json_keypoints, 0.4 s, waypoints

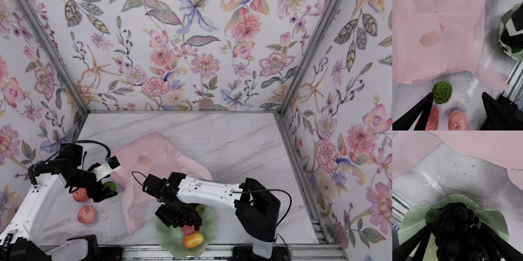R 146 15 77, 6 6 -100, 77 -63 1, 84. L 222 256 148, 25 -42 -87, -83 -55 3, 85. Camera -127 -62 884, 64 -1 -77, 0 -100 1
{"right": {"points": [138.5, 7.4, 196.2, 105.6, 47.8, 76.2, 186.2, -18.0, 77.0]}, "left": {"points": [191.4, 307.2, 252.5, 178.0, 227.3, 149.7, 265.1, 285.2, 146.6]}}

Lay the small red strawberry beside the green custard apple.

{"right": {"points": [136.0, -1.0, 201.8, 103.8, 41.1, 82.3, 184.6, -23.9, 82.6]}, "left": {"points": [191.5, 307.3, 252.6, 177.7, 227.3, 149.7, 265.4, 285.5, 146.6]}}
